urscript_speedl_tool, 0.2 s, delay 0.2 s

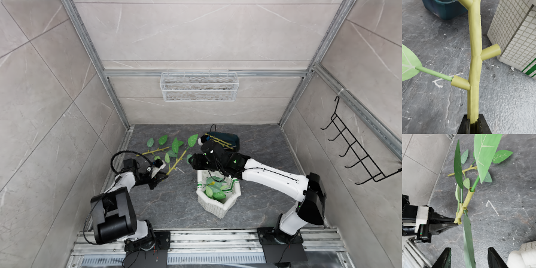R -27 658 406, -63 62 47, 77 54 33, 37. L -184 800 398, 75 53 39, 51 -9 -85, 9. Camera 902, 1 76 65, 100 -1 0

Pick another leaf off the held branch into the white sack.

speedl(in_tool([-0.003, -0.002, 0.021, -0.02, 0.00, 0.01]), a=5) # right
rq_move(164) # right
speedl(in_tool([0.000, 0.000, 0.000, 0.00, 0.00, 0.00]), a=5) # left
rq_move(255) # left
